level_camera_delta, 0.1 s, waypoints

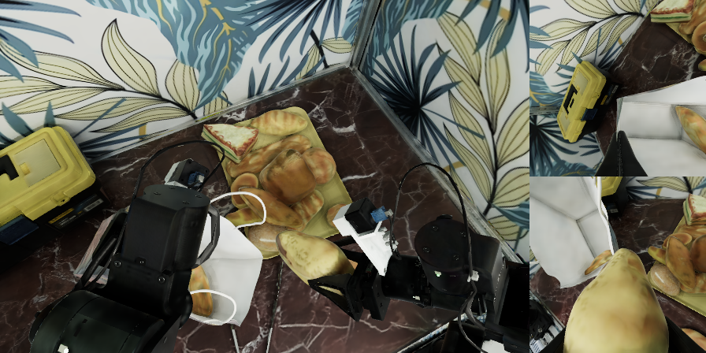R 87 505 111, -80 54 26, 50 36 78, 69. L -170 436 154, -40 65 65, 75 64 -18, 2. Camera 774, -1 89 46, 100 1 0

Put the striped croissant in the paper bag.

R462435489508486514498 L500500500500499500498
